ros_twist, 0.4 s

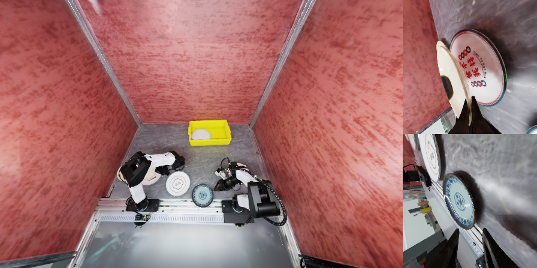R 94 -176 54, -23 70 -68, 20 -65 -74, 33. L 206 249 81, 7 74 -67, -8 -66 -74, 5. Camera -129 -65 924, 63 0 -78, 1 -100 1

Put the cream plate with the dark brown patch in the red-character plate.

right_twist: {linear: {x: 0.000, y: 0.000, z: 0.000}, angular: {x: 0.00, y: 0.00, z: 0.00}}
right_gripper: {position: 0.032}
left_twist: {linear: {x: 0.002, y: 0.003, z: -0.065}, angular: {x: -0.01, y: 0.02, z: 0.06}}
left_gripper: {position: 0.000}
